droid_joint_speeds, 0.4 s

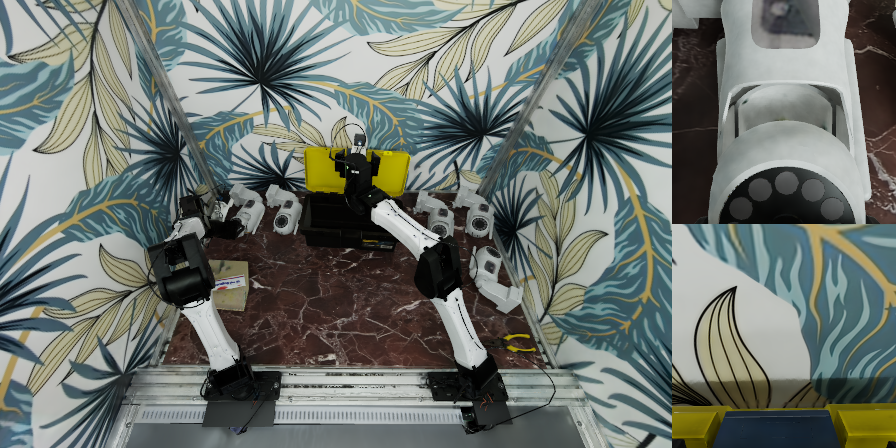R joints 34 138 132 3 40 3, 615 -17 313, 99 -10 -6, -10 -99 -2, 87. L joints 23 120 87 -25 31 30, 497 427 76, 61 -30 -73, -31 -94 13, 62. Camera -125 58 884, 62 0 -79, 0 -100 0

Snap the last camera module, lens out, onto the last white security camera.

[0.00, 0.01, 0.00, 0.00, 0.00, 0.00, 0.02, -0.03, 0.07, 0.14, -0.07, 0.00, -0.02, 0.45]
